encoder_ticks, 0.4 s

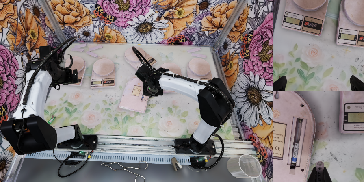R joints 46 99 69 -50 14 45, 271 -81 89, 30 -3 -95, -2 -100 3, 9. L joints 12 69 64 -60 0 1, 266 362 194, 40 8 -91, 21 -98 0, 93. Camera -167 -12 842, 51 2 -86, 4 -100 0
2569,3176,2837,1482,2202,2563,9,2188,2836,2774,1362,2052,2055,93

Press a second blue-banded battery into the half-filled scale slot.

2557,3292,2971,1499,2268,2620,0,2188,2836,2774,1362,2052,2055,93
